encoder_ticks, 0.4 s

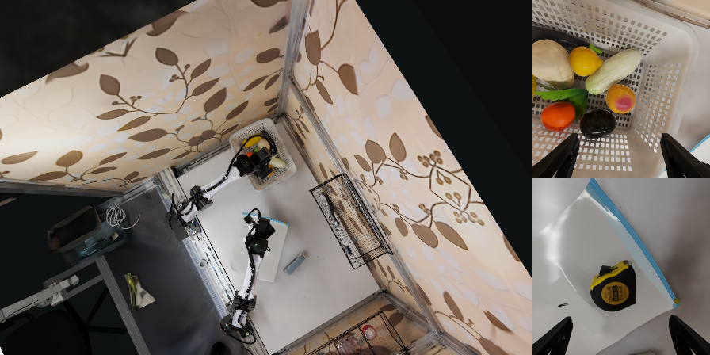R joints 47 135 132 -79 0 -52, 331 51 105, 9 9 -99, 98 15 11, 93. L joints 6 129 133 -75 7 -8, 507 333 166, 33 -8 -94, 18 -97 15, 79. Camera 421 165 1404, 5 9 -99, 87 -49 0
2583,3589,3551,1146,2053,1458,93,2113,3519,3559,1198,2130,1957,79

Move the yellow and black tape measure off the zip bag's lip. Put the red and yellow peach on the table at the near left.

2589,3598,3561,1107,2054,1454,93,2113,3520,3560,1196,2131,1957,79
